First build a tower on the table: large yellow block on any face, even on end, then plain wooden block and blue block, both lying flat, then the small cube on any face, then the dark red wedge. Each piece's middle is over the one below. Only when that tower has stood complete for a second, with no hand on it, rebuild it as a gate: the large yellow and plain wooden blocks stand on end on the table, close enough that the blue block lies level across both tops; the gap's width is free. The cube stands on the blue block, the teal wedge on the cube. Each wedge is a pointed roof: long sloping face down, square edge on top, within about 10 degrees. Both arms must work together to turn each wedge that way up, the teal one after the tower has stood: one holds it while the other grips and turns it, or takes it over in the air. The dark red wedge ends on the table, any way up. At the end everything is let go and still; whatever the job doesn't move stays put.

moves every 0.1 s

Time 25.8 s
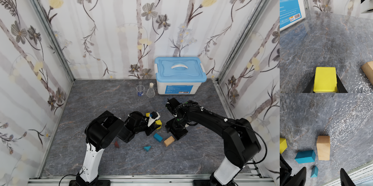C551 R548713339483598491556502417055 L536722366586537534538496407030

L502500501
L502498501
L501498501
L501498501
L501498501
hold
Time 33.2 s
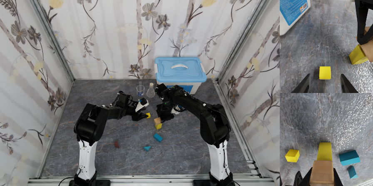C551 R535713365482598496535502406028 L517719384583552519524497403052

R501501500500499498527
R501501500500499499527
R501501500500499499517
hold
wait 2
R501482500
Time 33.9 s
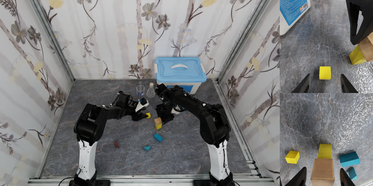C551 R535714366483598496535502406054 L517719384583552519524497403052

R502465500
R502446498503496496500
R502436493506493491500
R502437479507489485521
R500441467508487482521
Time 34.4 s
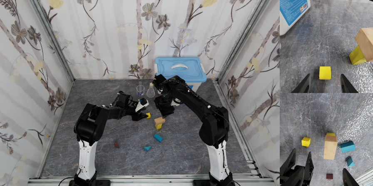C551 R533694366489599504541508409069 L517719384583552519524497403052

R500462456507488481512
R502476453508490481500
R506483463507494486500
R506496472509495488500
R505509479511495490500
